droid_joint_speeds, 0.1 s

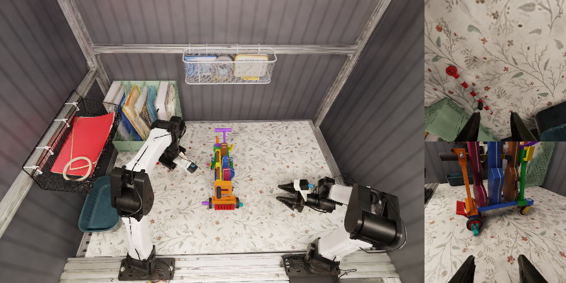R joints -23 92 34 -37 -81 -95, 245 -224 108, 34 93 -15, 94 -35 0, 46. L joints -14 112 103 -80 -5 109, 365 223 143, 2 6 -100, -84 55 1, 32. Camera -107 67 894, 63 -1 -78, -2 -100 0

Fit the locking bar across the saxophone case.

[0.00, 0.00, 0.00, 0.00, 0.00, 0.00, 0.48, 0.30, 0.42, 0.30, 0.02, 0.52, -0.17, 0.64]
